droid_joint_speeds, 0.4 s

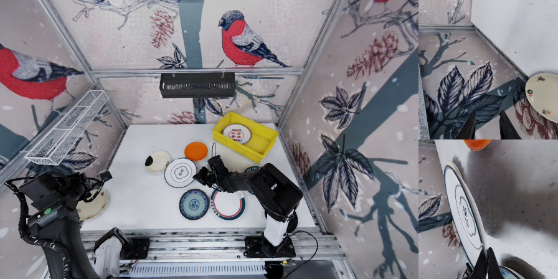R joints 37 106 45 23 -26 71, 302 21 60, 27 78 -56, -20 -52 -83, 4. L joints 44 41 44 -38 16 101, 218 446 242, 75 35 -57, -52 -23 -82, 28. Camera -52 -56 795, 64 0 -77, -1 -100 -1

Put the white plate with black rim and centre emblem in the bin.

[0.00, 0.00, -0.01, 0.04, -0.01, 0.01, 1.00, 0.00, 0.00, 0.00, 0.00, 0.00, 0.00, 0.70]
